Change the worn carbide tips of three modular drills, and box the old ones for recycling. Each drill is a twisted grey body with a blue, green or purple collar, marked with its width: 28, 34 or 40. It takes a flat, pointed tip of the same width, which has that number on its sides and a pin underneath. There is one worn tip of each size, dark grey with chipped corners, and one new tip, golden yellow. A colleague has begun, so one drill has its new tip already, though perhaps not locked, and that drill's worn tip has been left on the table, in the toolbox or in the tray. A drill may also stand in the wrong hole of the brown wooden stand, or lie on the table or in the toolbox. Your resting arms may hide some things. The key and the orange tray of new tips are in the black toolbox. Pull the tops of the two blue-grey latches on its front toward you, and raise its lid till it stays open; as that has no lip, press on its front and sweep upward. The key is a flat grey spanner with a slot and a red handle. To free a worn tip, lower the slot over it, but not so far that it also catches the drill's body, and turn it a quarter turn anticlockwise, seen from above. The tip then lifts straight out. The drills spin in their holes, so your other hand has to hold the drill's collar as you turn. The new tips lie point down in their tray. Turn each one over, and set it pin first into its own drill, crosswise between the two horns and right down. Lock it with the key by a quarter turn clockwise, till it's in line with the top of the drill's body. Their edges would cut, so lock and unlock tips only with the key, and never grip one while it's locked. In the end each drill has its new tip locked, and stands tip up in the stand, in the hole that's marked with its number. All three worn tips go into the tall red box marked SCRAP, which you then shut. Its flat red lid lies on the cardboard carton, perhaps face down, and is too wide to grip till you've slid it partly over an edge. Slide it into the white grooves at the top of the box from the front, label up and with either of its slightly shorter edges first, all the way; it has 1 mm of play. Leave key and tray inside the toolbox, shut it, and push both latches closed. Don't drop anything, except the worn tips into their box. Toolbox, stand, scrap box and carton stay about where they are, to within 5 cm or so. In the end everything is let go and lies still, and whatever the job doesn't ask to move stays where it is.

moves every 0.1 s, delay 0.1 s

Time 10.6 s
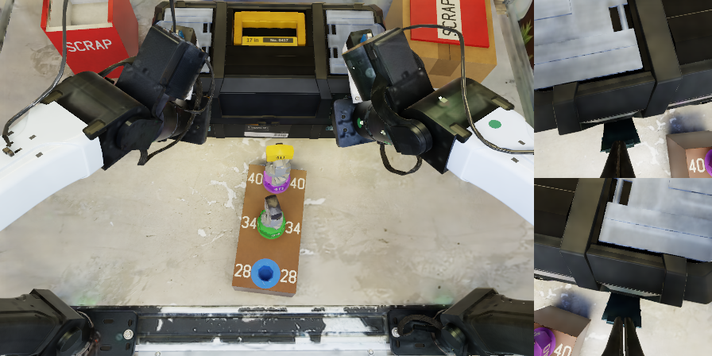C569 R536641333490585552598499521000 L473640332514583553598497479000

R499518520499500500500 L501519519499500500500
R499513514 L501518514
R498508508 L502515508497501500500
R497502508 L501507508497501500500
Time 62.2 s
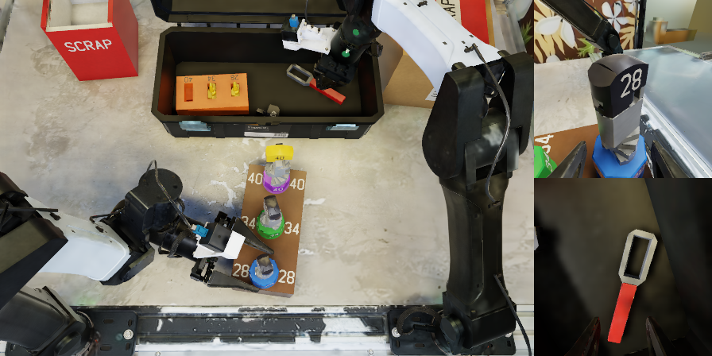C569 R532669369481598509535499594038 L502655273591514461461498408057

R503512498
R503508498
R503506499
R503505498
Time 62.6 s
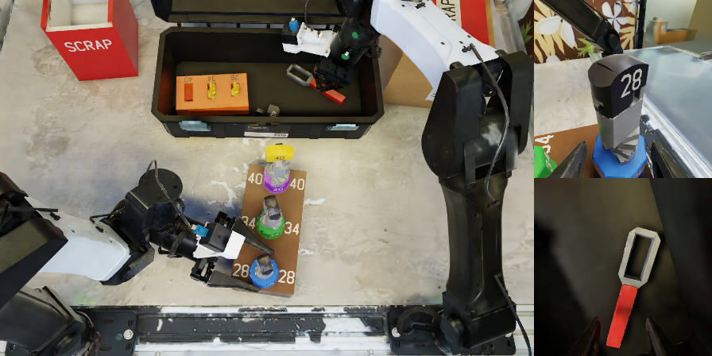C569 R532671369481598508534499594038 L502655273591514461461498408057

R503505498
R503505498
R502503498
hold
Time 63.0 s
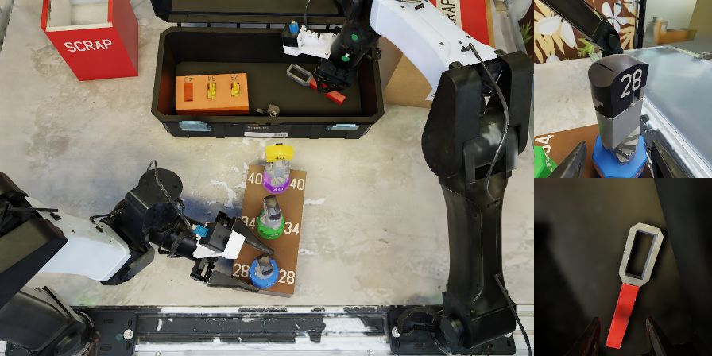C569 R533672368483598508534499594038 L502655273591514461461498408057

hold
hold
hold
R498507503501500501500 L500500500500503500500
R497514506503500501500 L500499500500505500500
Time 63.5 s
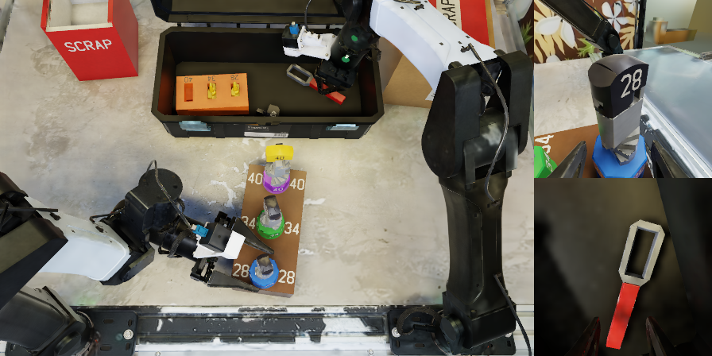C569 R533672368483598508534498594038 L502655273591514461460498408057

R498517503501500501500 L499500499499504500500
R499516500 L497502497498503501500
R499509501 L496504497498502501500
R499503501 L497504498
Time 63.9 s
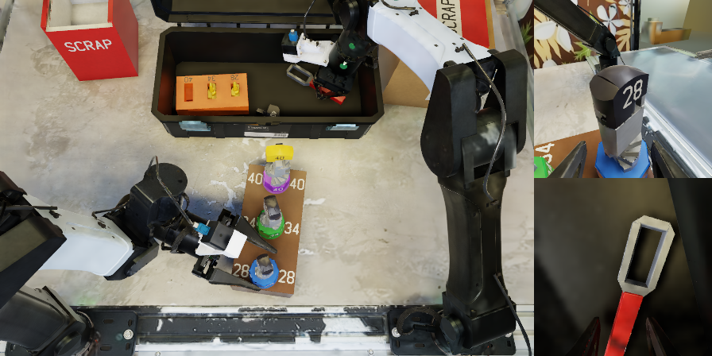C569 R533677368483598508534499594038 L503654273589513457457500410057

R498498503 L497504499
R498498503 L498504499
R498498503501500501469 L499503499
R498498503501500501469 L499503499
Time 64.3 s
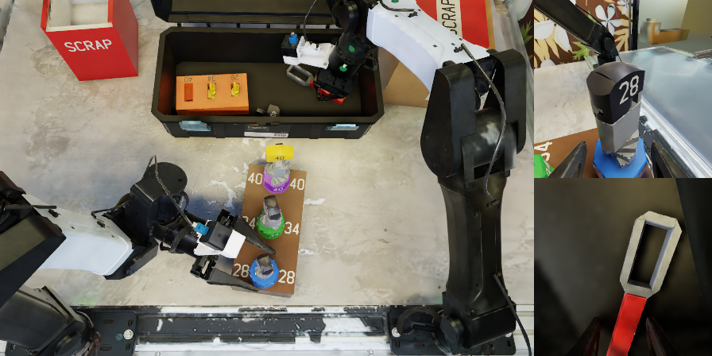C569 R533678368483598508534499594030 L503655273589513457456499410057

R499498502501500501486 L499502499
R499499501500500500492 L499502499
R499499500500500500492
R499499500500500500492
